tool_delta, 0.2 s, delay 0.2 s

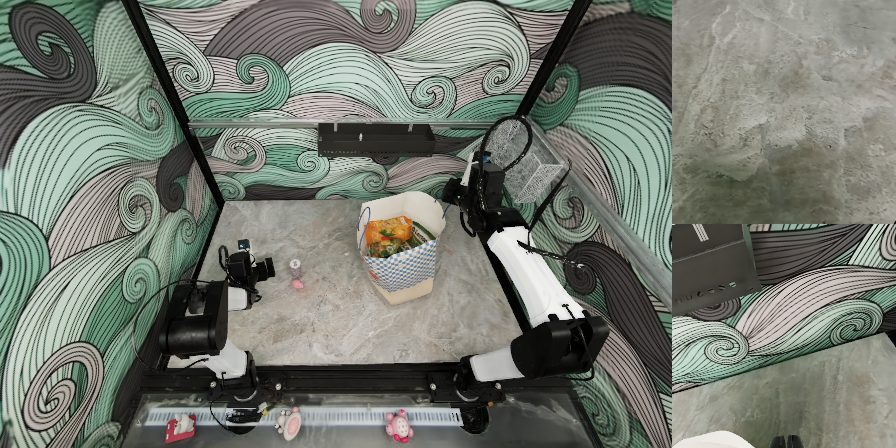R 341 516 598, 7 38 92, 96 22 -16, 3. L -282 822 527, -9 55 83, 99 -6 15, 95. Camera 887, 0 76 65, 100 0 0

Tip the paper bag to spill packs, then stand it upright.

R539485476507514494497 L500500500
